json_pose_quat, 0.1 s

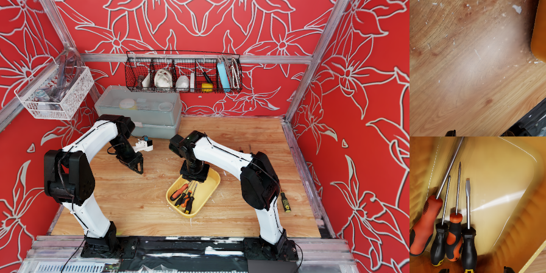R 235 -14 120, -1 -2 -100, -24 -97 2, 39. L 272 234 135, -21 -27 -94, -55 -76 34, 35. Camera -158 -47 850, 66 0 -75, 1 -100 1
{"right": {"position": [0.235, -0.014, 0.120], "rotation": [0.009, 0.992, -0.122, -0.006], "gripper": 0.039}, "left": {"position": [0.272, 0.234, 0.135], "rotation": [0.164, 0.936, -0.304, -0.060], "gripper": 0.035}}

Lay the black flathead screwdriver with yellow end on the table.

{"right": {"position": [0.233, -0.009, 0.108], "rotation": [0.007, 0.992, -0.128, -0.008], "gripper": 0.040}, "left": {"rotation": [0.164, 0.936, -0.304, -0.061]}}
